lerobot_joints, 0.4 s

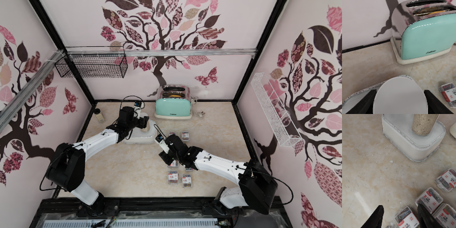R joints 50 79 46 -14 0 0, 241 -17 139, 45 53 -72, 77 -64 0, 50. L joints -23 95 62 2 -2 -2, 447 113 187, 80 -31 -52, -36 -93 -1, 64. Camera -129 -60 899, 64 0 -77, -1 -100 -1
{"right_j1.pos": 49.9, "right_j2.pos": 78.5, "right_j3.pos": 46.3, "right_j4.pos": -13.7, "right_j5.pos": 0.2, "right_j6.pos": -0.3, "right_grip.pos": 53, "left_j1.pos": -23.1, "left_j2.pos": 95.4, "left_j3.pos": 61.7, "left_j4.pos": 2.0, "left_j5.pos": -2.0, "left_j6.pos": -1.6, "left_grip.pos": 68}

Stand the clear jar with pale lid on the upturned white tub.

{"right_j1.pos": 49.9, "right_j2.pos": 78.5, "right_j3.pos": 46.3, "right_j4.pos": -13.7, "right_j5.pos": 0.2, "right_j6.pos": -0.3, "right_grip.pos": 54, "left_j1.pos": -23.3, "left_j2.pos": 95.4, "left_j3.pos": 60.5, "left_j4.pos": 3.6, "left_j5.pos": -0.6, "left_j6.pos": -0.7, "left_grip.pos": 57}
